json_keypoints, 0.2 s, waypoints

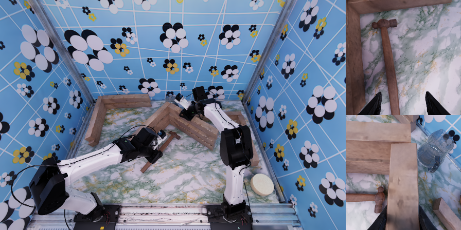R 486 -103 166, 41 52 -75, 81 -58 4, 35. L 259 36 132, 38 -39 -84, -72 -70 0, 61. Camera -118 -59 882, 64 1 -77, 1 -100 -1
{"right": {"points": [437.0, -165.4, 255.7, 464.2, -86.8, 165.0, 508.6, -118.6, 167.2]}, "left": {"points": [213.2, 82.4, 232.8, 229.7, 7.5, 132.1, 287.6, 63.8, 132.1]}}

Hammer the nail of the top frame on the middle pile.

{"right": {"points": [435.8, -166.8, 251.0, 477.6, -98.7, 160.9, 493.7, -110.5, 161.7]}, "left": {"points": [221.6, 80.5, 225.5, 240.1, 6.3, 124.8, 296.2, 62.9, 124.9]}}
